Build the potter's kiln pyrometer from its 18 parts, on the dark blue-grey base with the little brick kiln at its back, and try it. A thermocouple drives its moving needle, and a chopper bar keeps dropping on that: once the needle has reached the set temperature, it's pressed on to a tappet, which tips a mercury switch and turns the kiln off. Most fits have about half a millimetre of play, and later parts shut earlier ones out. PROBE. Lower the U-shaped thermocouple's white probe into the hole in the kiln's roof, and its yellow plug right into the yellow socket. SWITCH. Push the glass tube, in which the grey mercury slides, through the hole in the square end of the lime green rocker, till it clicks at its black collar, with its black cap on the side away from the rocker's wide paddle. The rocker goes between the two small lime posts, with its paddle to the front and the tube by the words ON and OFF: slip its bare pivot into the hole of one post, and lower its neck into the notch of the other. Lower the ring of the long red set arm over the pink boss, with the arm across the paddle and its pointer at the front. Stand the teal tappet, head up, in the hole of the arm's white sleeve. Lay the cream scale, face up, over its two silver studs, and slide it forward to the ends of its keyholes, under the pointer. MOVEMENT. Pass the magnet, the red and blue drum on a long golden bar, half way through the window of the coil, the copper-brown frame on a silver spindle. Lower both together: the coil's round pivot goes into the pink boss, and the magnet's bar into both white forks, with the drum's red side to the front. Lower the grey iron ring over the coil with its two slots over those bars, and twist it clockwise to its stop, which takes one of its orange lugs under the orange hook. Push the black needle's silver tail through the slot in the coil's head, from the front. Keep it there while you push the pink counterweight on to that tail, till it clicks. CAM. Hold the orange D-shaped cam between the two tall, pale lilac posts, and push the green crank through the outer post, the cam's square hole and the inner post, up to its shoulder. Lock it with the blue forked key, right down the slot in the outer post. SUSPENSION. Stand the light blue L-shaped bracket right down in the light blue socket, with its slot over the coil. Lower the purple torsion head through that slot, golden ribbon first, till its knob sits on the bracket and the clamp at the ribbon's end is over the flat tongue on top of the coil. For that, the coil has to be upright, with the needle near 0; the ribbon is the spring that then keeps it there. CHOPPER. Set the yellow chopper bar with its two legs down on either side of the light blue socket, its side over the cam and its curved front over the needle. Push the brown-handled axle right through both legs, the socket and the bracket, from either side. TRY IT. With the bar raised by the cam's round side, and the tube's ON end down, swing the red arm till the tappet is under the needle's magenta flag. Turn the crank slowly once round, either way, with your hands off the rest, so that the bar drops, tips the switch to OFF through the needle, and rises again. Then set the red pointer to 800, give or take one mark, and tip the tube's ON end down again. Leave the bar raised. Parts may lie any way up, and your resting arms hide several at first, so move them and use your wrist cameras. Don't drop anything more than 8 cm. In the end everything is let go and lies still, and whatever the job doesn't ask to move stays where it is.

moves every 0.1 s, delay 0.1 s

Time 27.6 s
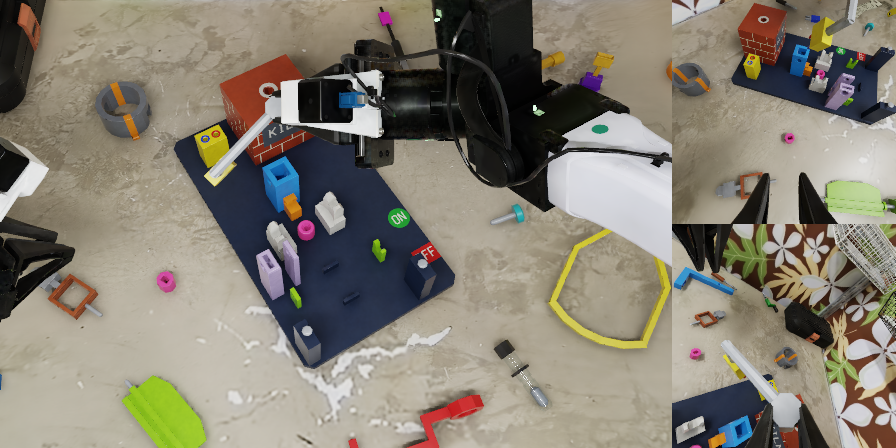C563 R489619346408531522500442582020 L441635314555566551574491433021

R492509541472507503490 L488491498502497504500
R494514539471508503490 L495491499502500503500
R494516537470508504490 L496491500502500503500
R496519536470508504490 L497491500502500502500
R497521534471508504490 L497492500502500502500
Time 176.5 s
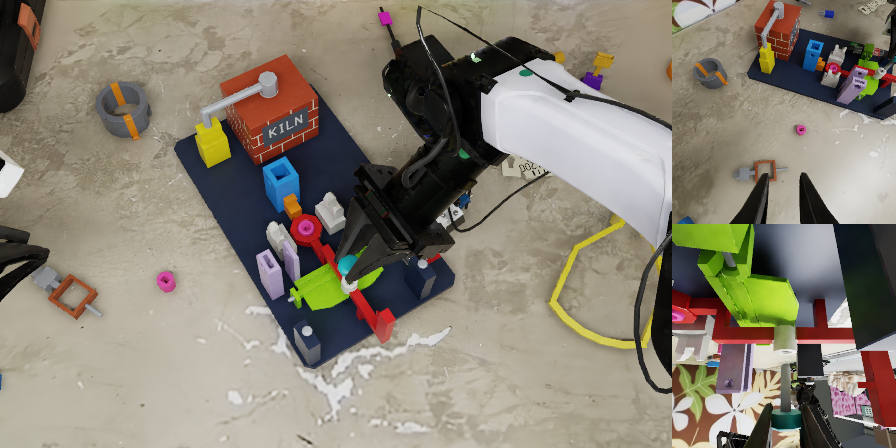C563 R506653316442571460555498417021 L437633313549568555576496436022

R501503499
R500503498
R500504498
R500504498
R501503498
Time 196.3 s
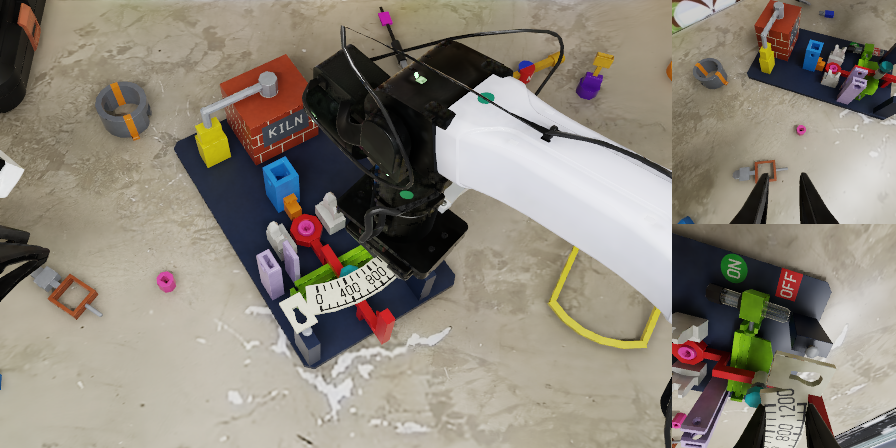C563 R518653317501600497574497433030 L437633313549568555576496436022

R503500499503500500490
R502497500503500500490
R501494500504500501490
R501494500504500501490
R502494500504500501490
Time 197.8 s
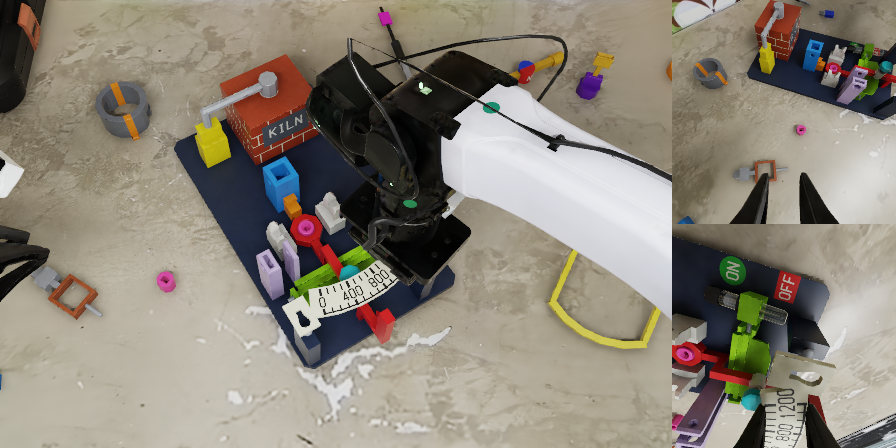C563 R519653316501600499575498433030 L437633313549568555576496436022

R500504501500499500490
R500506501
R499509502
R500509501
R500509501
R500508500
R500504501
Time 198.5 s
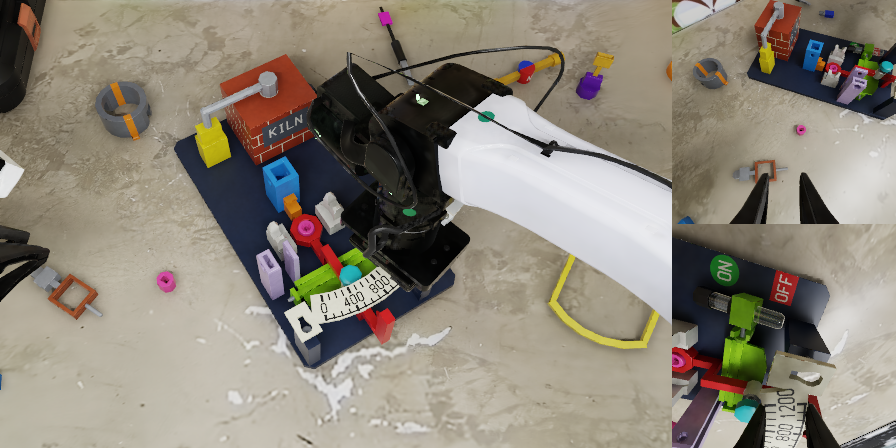C563 R519656316502600498574497433030 L437633313549568555576496436022

R499501502
R499500502
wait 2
R500501501
R500502501
R500502501
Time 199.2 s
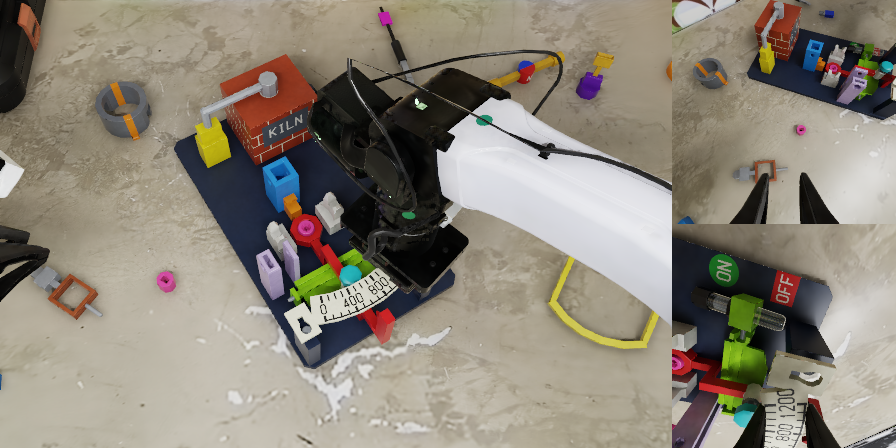C563 R519657316502600499574498433030 L437633313549568555576496436022

hold
hold
hold
hold
hold
hold
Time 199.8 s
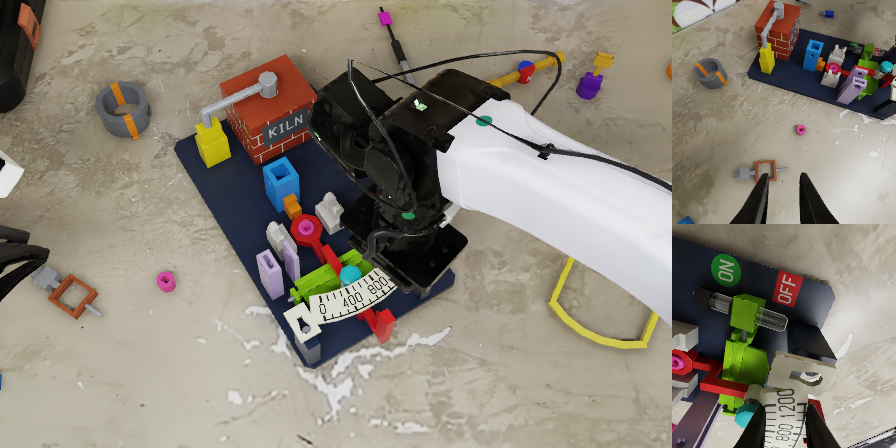C563 R519657316501600499575499434030 L437633313549568555576496436022

hold
R500503500
R500505501
R500507501
R501509500
R500508500
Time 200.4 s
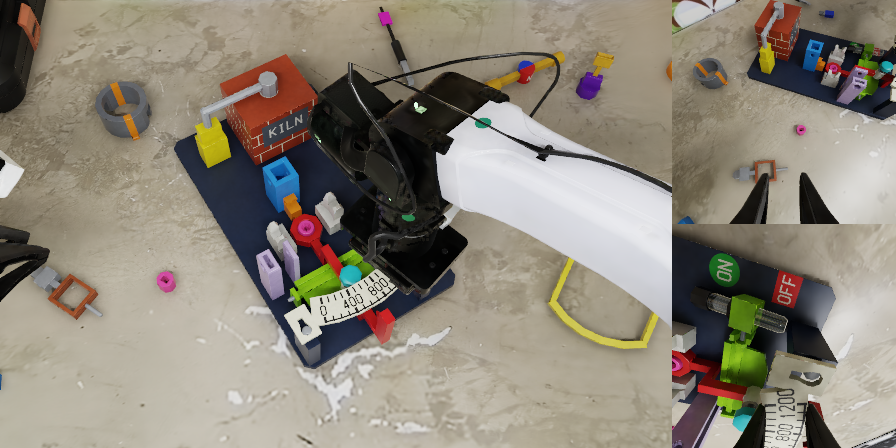C563 R519658316501600499575499434030 L437633313549568555576496436022

R500507500
R500504500
R500503500
R500503500
R500502500
R500502500
R500502500
R499502500
R499502499
R499502500
R500502500
R500502500
R500502500
R499502500
hold
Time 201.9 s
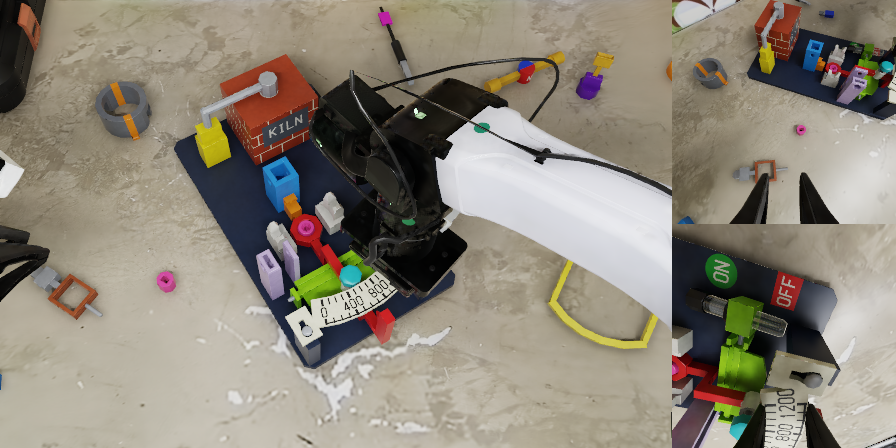C563 R519660316501600500575499434030 L437633313549568555576496436022

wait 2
R500501500499500500514
R500501500500500500509
R500499497500500501508
R500494494501501502500
R502494492
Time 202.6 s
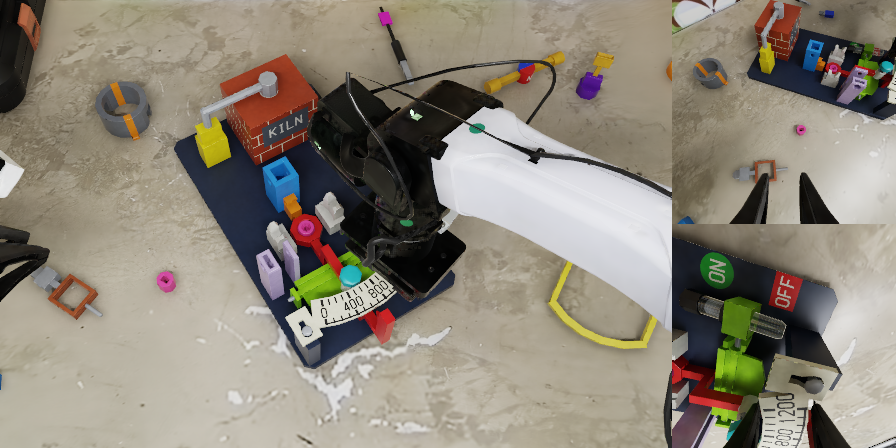C563 R519661316502600499575498434039 L437633313549568555576496436022

R503493490
R502490492502501503500
R501487492503501503500
R501486491503501503500
R501487491503501503500
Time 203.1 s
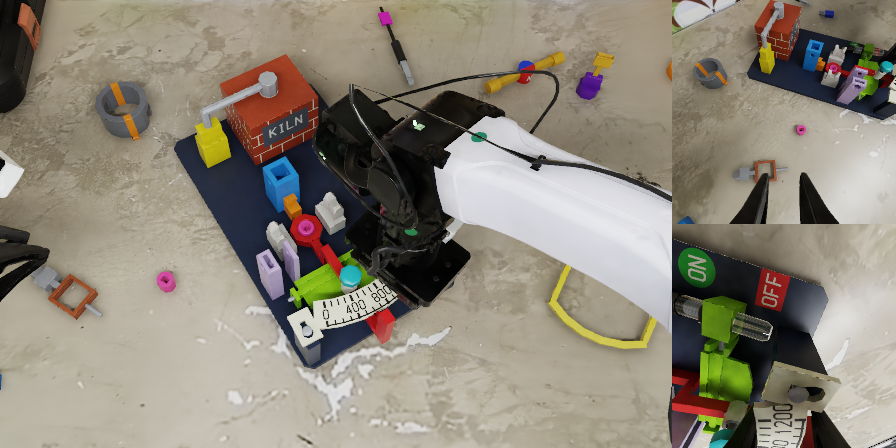C563 R521662314503600497575496434039 L437633313549568555576496436022

R502490494502500502500
R502492497
R502493497
R502492497
R502492497
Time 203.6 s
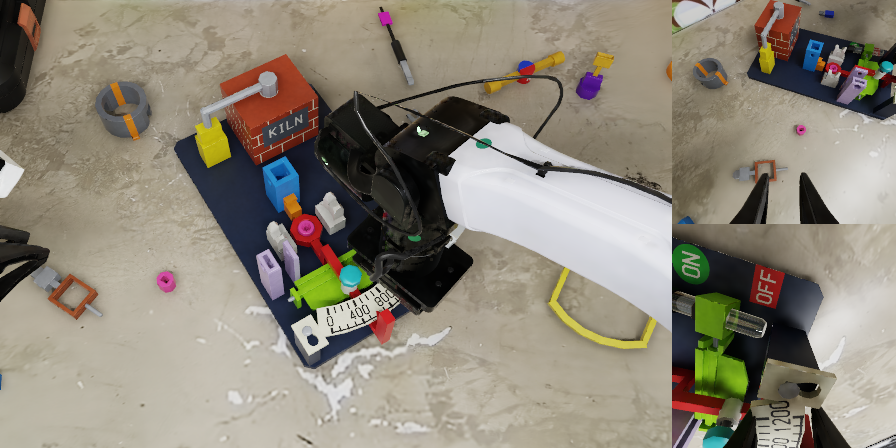C563 R521662313503600498575496434039 L437633313549568555576496436022

R502491497
R502491497
R502491497
R502491497
R502492497
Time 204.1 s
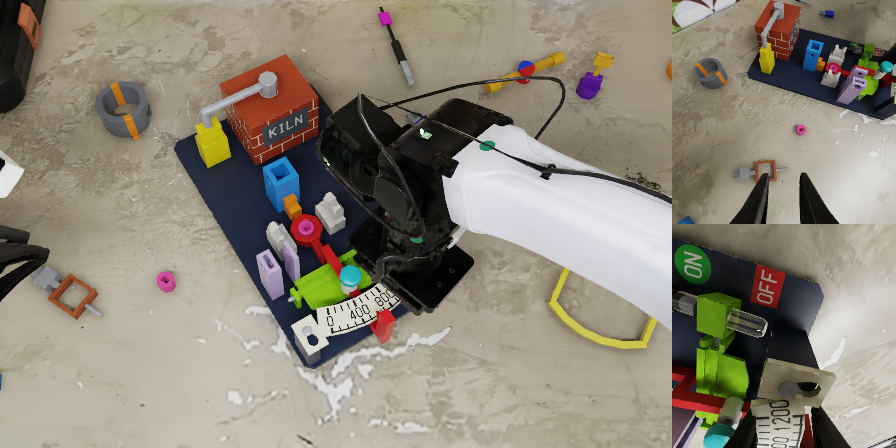C563 R521662313501600499575498433039 L437633313549568555576496436022

R502496497
R502500497
R502502497
R501502498
R501502498
R501502498
R501502498
R501502498
R501502498
R501502498
R501502498
R501502498
R501502498
R501502498
R501501498
R501502498
R501501498
R502501497498499498510
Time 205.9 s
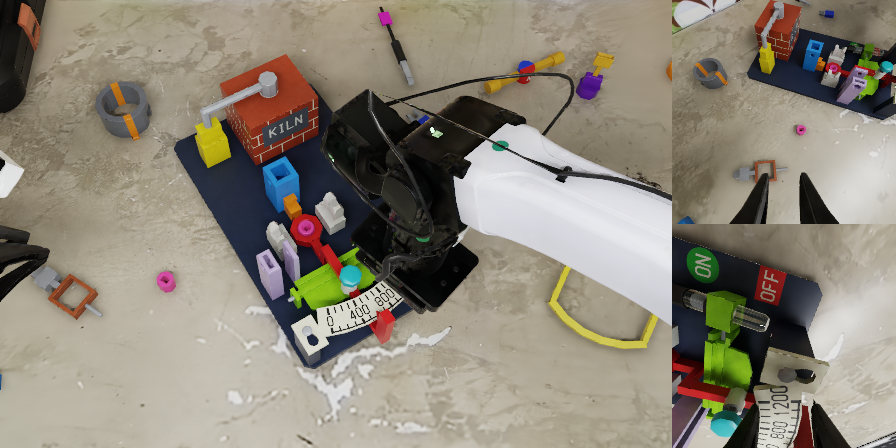C563 R521660313500600500575500433039 L437633313549568555576496436022

R503501497498499498510
R505487501499499497506
R506473506501498497500
R508472521504498495500
R509477537509498495500
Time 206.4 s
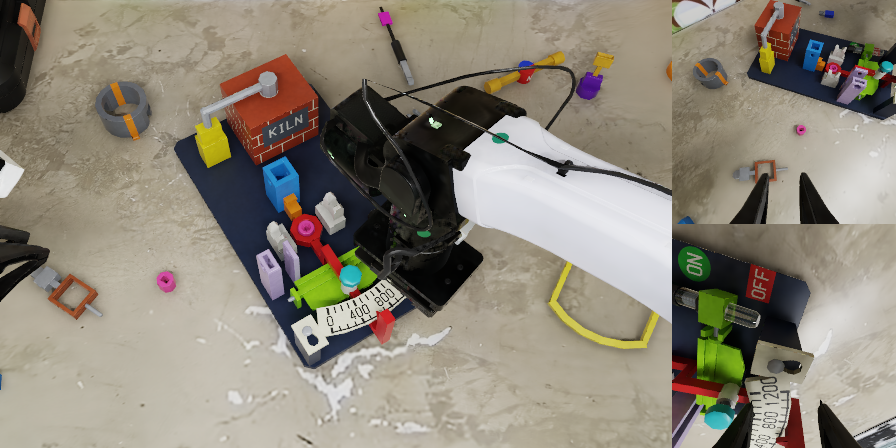C563 R523656311504600497575495434048 L437633313549568555576496436022

R506487553514498495500
R505494548514499496500
R505495551515498496500
R505492555517498496500
R505491565520499496500
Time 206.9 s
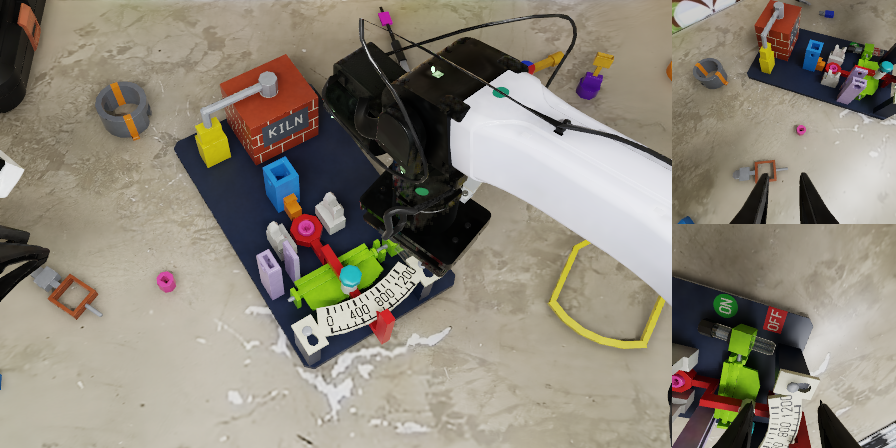C563 R526653322511599502576493436048 L437633313549568555576496436022

R505492557518499497500
R506493558519500497500
R505492561520500496500
R505492569522500496500
R504492562521500497500
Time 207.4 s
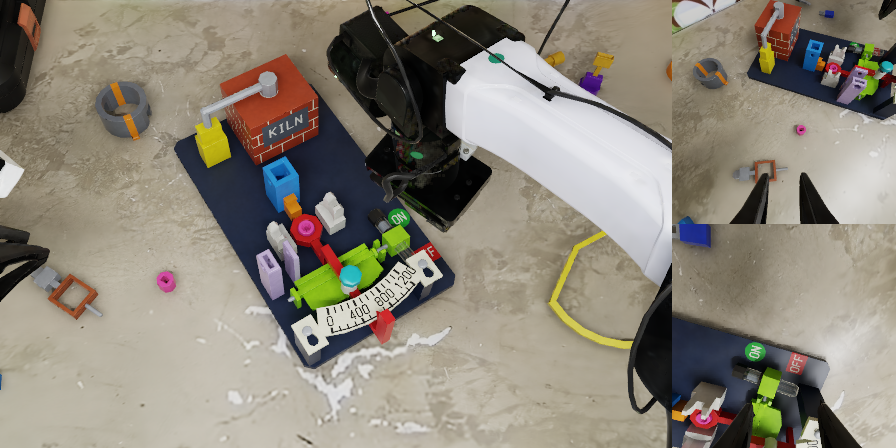C563 R529654336518598512576494435048 L437633313549568555576496436022

R509492560520500496500
R512489561520501495500
R515488568522501494500
R512489558519501495500
R515489556519502494500
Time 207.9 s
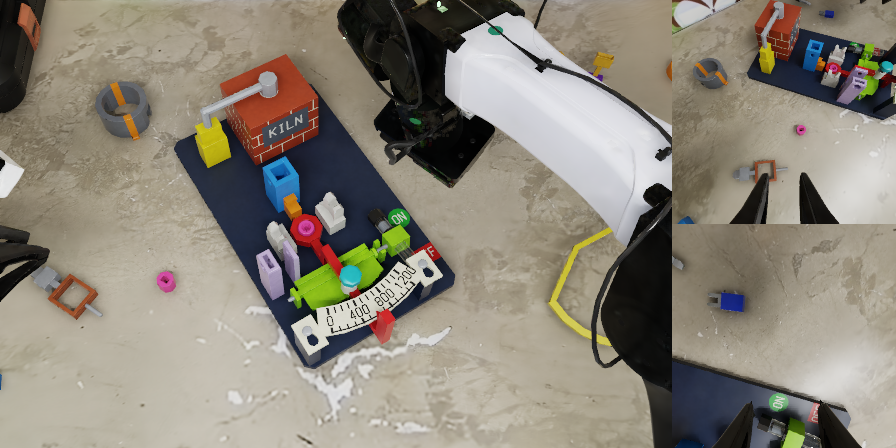C563 R534655351525594523576496435048 L437633313549568555576496436022

R517488558519502493500
R521487564521502491500
R517488554519502493500
R521488553519503492500
R523487554519503491500
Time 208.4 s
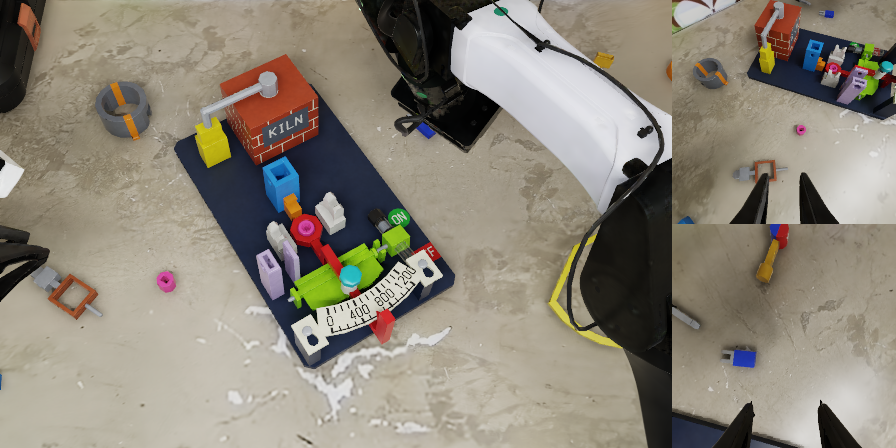C563 R540656362533589530574495433048 L437633313549568555576496436022

R527486560520504490500
R522487551518503492500
R526488550518504492500
R528487550519504491500
R532487556521505490500
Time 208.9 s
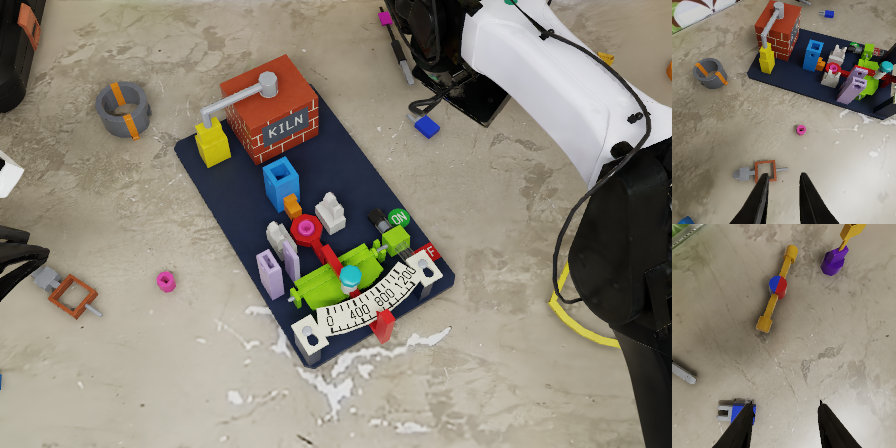C563 R549657374544583536572492431048 L437633313549568555576496436022

R525487548519505492500
R522495542517504493500
R517500536516503495500
R515503534516503496500
R513507531515503496500
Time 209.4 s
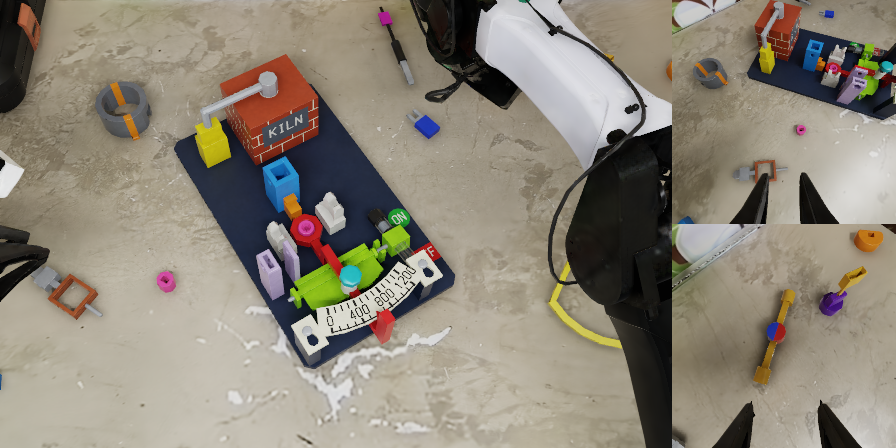C563 R557660383551576540569491428048 L437633313549568555576496436022

R510505529514503497500
R511504527512503498500
R511501524511503499500
R511499523511503499500
R509499522511503499500
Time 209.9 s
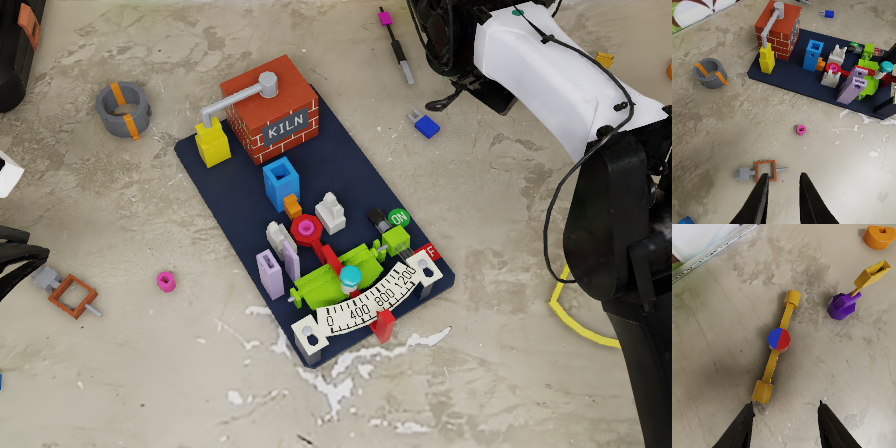C563 R559666386553574541569491428048 L437633313549568555576496436022

R508500521510502499500
R508502520509502499500
R508502519509502499500
R508499519510502500500
R506497519510502500500
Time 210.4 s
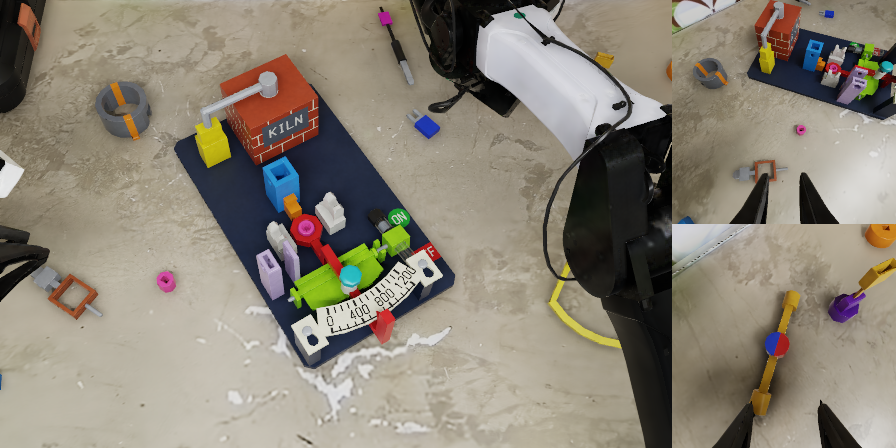C563 R560668387553574541568491427048 L437633313549568555576496436022

R505494519511502500500
R504492520511502500500
R503492520511502500500
R504492519511502500500
R503492518510502500500
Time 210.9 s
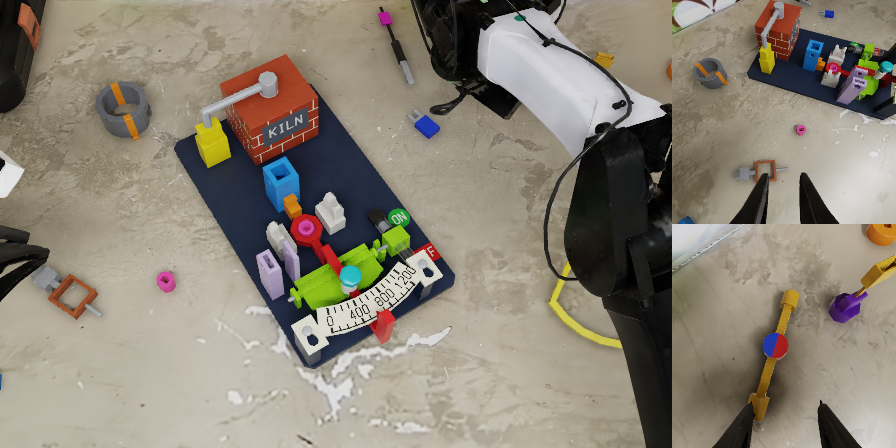C563 R561669387553574541568491427048 L437633313549568555576496436022

R503492516509501500500
R501494512507501500500
R499495509505500500500
R498496505
R498498502
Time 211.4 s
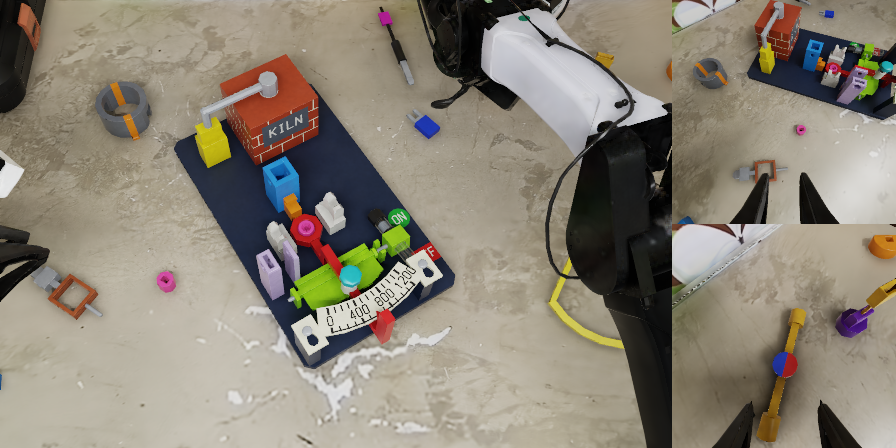C563 R562668391554571545567497426048 L437633313549568555576496436022

R498498501
R498498500
R499498500
hold
hold
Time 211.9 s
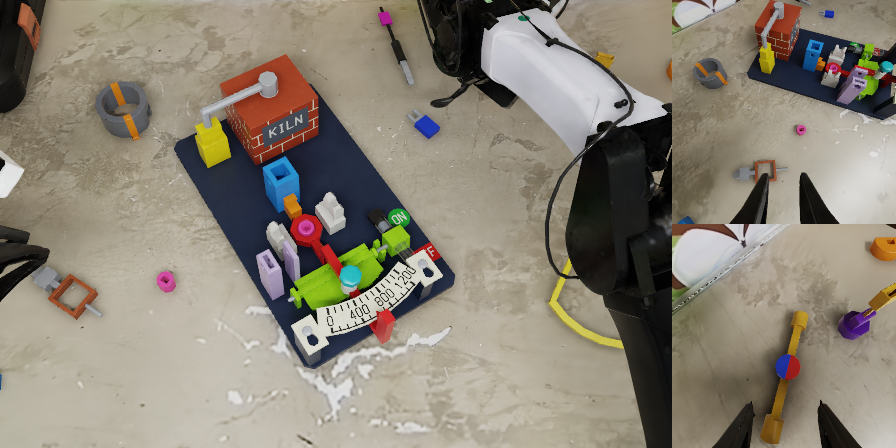C563 R562667392554570546567498426048 L437633313549568555576496436022

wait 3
R505505504499499501500
R511510509500499502500
R514513514
R514514517502499503500
R510513516502499503500
R504511512502499503500
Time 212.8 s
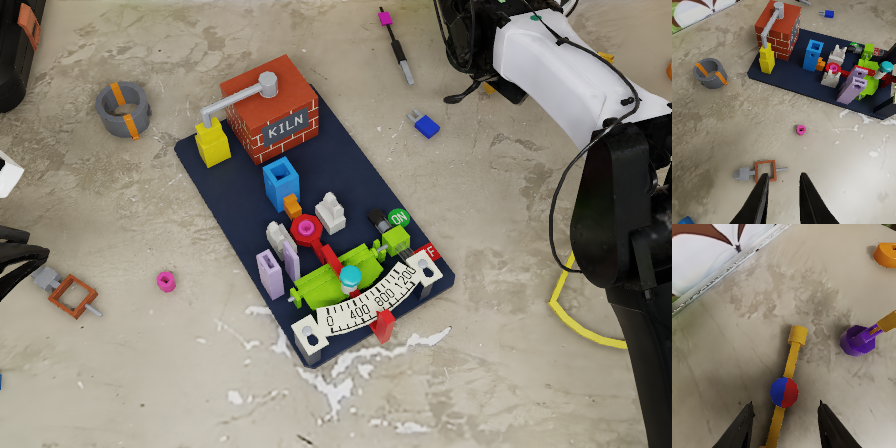C563 R567670395555570546566497425048 L437633313549568555576496436022

R501508510502499503500
R501508508501499503500
R500507506
R500509504
R501510501499499502500
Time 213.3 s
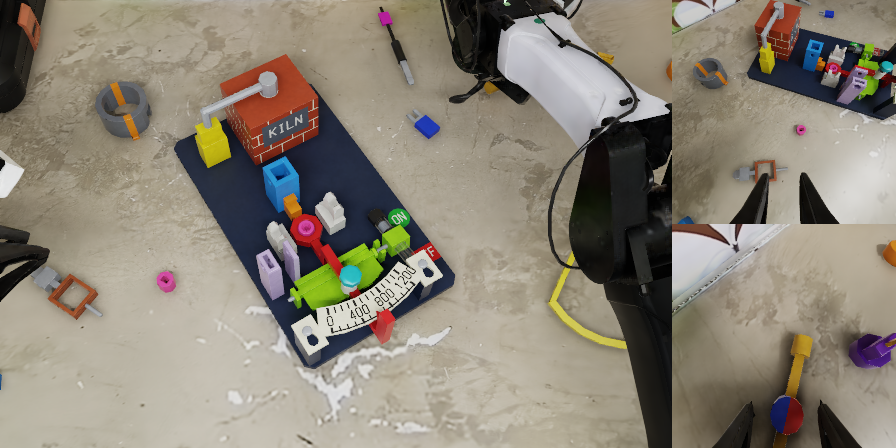C563 R569673397554570546566498425048 L437633313549568555576496436022

R500511499
R499512498
R499512498
R499510498
R499510498
